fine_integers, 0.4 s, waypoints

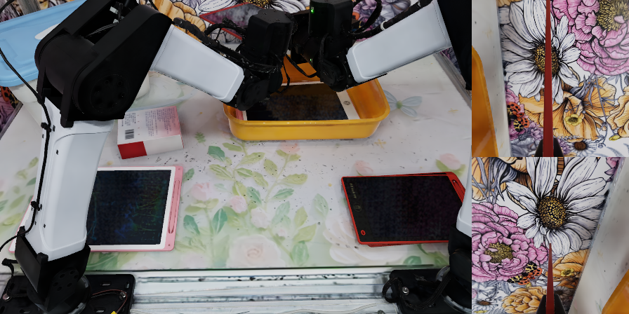R 523 -90 175, 97 19 -15, -14 -7 -99, 5. L 477 -11 176, 99 1 -14, 13 7 99, 5. Camera -196 42 547, 67 0 -75, -1 -100 -1
52337,-8994,17548,-14510,11341,-10268,486,47732,-1079,17598,12517,13477,10999,486

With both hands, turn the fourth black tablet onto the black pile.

48567,-20886,17690,-11590,15855,-14161,0,48921,-11847,17907,15174,8969,6997,0
